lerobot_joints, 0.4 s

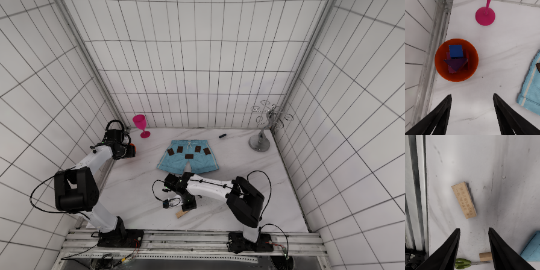R joints 64 104 74 -59 0 -43, 147 -6 60, 1 3 -100, 96 29 2, 48. L joints 9 97 71 -34 -2 -2, 411 375 112, 48 10 -87, 20 -98 0, 68. Camera -124 -89 880, 67 2 -74, 2 -100 -1
{"right_j1.pos": 63.6, "right_j2.pos": 104.0, "right_j3.pos": 74.1, "right_j4.pos": -58.8, "right_j5.pos": 0.2, "right_j6.pos": -42.8, "right_grip.pos": 52, "left_j1.pos": 9.1, "left_j2.pos": 97.0, "left_j3.pos": 70.8, "left_j4.pos": -34.2, "left_j5.pos": -1.9, "left_j6.pos": -1.9, "left_grip.pos": 73}

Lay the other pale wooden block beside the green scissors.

{"right_j1.pos": 66.6, "right_j2.pos": 106.9, "right_j3.pos": 78.4, "right_j4.pos": -61.6, "right_j5.pos": 0.0, "right_j6.pos": -50.4, "right_grip.pos": 53, "left_j1.pos": 9.1, "left_j2.pos": 97.0, "left_j3.pos": 70.8, "left_j4.pos": -34.2, "left_j5.pos": -1.9, "left_j6.pos": -1.9, "left_grip.pos": 73}
